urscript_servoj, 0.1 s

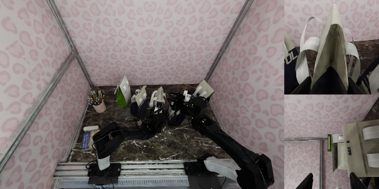R joints 23 64 46 13 -15 85, 345 -108 314, 78 62 -9, -5 -9 -99, 53. L joints -61 105 60 30 -50 -10, 350 -50 194, 97 -16 -18, -17 -99 -2, 53. Camera -110 57 893, 64 0 -77, -1 -100 -1
servoj([0.3935, 1.1111, 0.8041, 0.2229, -0.2628, 1.4904]) # right
rq_move(103) # right
servoj([-1.0559, 1.8276, 1.0446, 0.5188, -0.8728, -0.1788]) # left
rq_move(104) # left

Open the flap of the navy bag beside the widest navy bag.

rq_move(102) # right
servoj([-1.0546, 1.8001, 1.0528, 0.4868, -0.8651, -0.1753]) # left
rq_move(135) # left
